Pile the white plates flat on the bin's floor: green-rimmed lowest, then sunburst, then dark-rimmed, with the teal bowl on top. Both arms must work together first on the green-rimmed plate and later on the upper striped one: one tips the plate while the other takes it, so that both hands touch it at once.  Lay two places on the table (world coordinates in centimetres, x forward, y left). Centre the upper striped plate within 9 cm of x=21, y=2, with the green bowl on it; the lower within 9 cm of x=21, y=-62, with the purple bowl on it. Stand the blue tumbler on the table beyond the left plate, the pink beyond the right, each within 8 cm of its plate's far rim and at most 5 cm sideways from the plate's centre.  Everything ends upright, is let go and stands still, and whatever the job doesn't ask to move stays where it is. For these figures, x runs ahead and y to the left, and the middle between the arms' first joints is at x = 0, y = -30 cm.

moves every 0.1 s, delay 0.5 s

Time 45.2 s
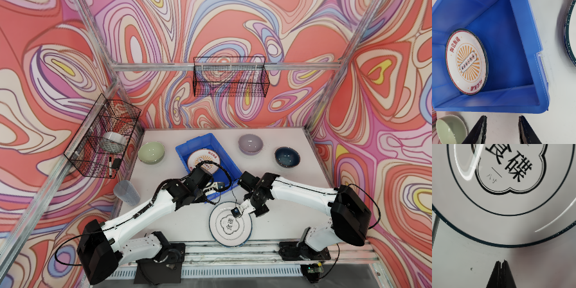C550 R531705320489599493456502590000 L478683336518583553510552415033

R497498504 L512515467505529504500
R497498504 L512515468506528504500
R498499502 L512514469506528504500
L512514469506528504500
L511513471506527503500
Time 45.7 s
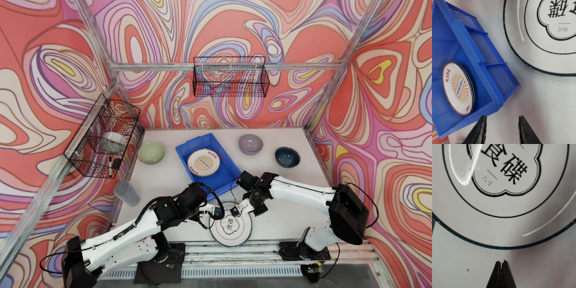C550 R531705321489599494455500589000 L480687321535580549479557421033

L510512474506525503500
L509511479505520502500
L508509482504517502500
L508508484503514501500
L507507486502513500500
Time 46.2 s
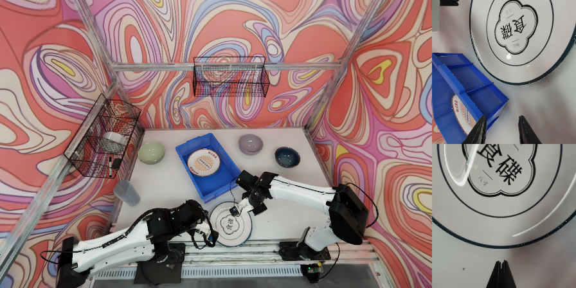C550 R530704322489599496454499589000 L482691308548578542451563439033

L507507488502511500500
L506506489501510500500
L507506487501510500500
L506506487501510500500
L506505489501509500500
